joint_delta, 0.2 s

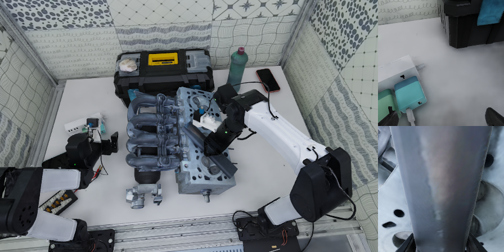R joints 21 85 73 -71 -22 -22, 234 -138 151, -6 40 -91, 70 -64 -33, 50. L joints -7 89 20 44 0 5, 377 259 67, 89 -12 -43, -15 -99 -5, 88. Camera -90 -45 826, 53 -3 -85, -8 -100 -1

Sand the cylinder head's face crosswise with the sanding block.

R475583588496508460457
